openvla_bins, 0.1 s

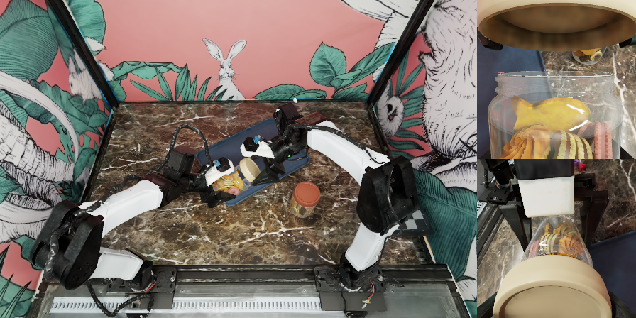R 40 35 798, -75 52 41, -21 -77 60, 84. L -33 82 836, 82 11 56, 27 79 -55, 82. Camera 871, -2 -55 -83

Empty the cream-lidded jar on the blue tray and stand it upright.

128 128 128 128 128 128 119 128 128 128 128 128 128 113
